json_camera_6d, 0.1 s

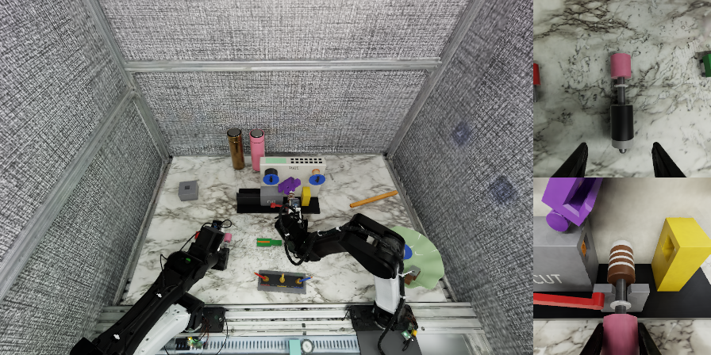R 104 149 957, 2 -44 90, 100 1 -1, 27. L -171 268 823, 9 17 98, 99 13 -11, 55. Camera 887, -1 -63 -78
{"right": {"position": [0.104, 0.149, 0.957], "rotation": [0.008, -0.898, -0.439, 1.000, 0.014, -0.011], "gripper": 0.027}, "left": {"position": [-0.171, 0.268, 0.823], "rotation": [0.146, -0.978, 0.152, 0.985, 0.130, -0.112], "gripper": 0.055}}

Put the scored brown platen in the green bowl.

{"right": {"position": [0.107, 0.155, 0.951], "rotation": [0.004, -0.900, -0.437, 1.000, 0.009, -0.011], "gripper": 0.000}, "left": {"position": [-0.171, 0.268, 0.823], "rotation": [0.145, -0.978, 0.150, 0.985, 0.129, -0.111], "gripper": 0.056}}
